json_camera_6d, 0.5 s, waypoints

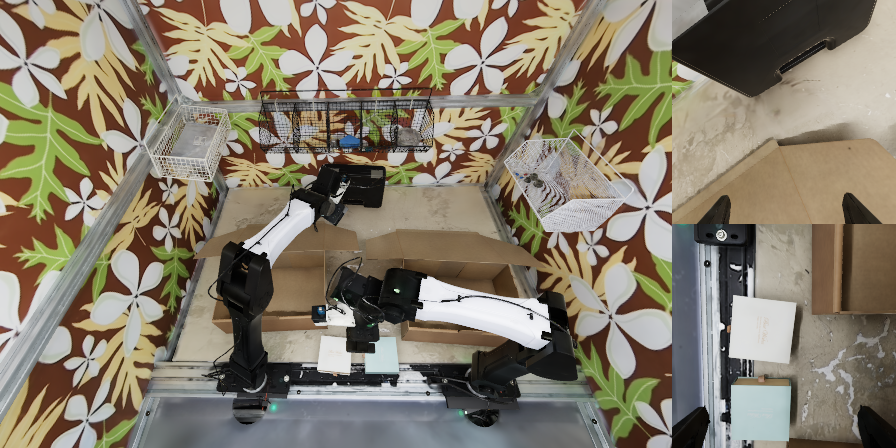R 35 250 668, -31 56 77, -2 -82 58, 93. L -19 -55 907, 14 -3 99, 82 56 -10, 69. Camera 878, -4 -59 -80
{"right": {"position": [0.035, 0.250, 0.668], "rotation": [-0.952, -0.163, -0.259, -0.018, -0.815, 0.579], "gripper": 0.093}, "left": {"position": [-0.019, -0.055, 0.907], "rotation": [0.552, -0.828, -0.100, 0.823, 0.560, -0.099], "gripper": 0.069}}

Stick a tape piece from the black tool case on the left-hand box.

{"right": {"position": [0.110, 0.295, 0.670], "rotation": [-1.000, -0.028, 0.000, 0.023, -0.820, 0.571], "gripper": 0.095}, "left": {"position": [-0.024, -0.084, 0.904], "rotation": [0.750, -0.627, -0.210, 0.655, 0.748, 0.107], "gripper": 0.070}}
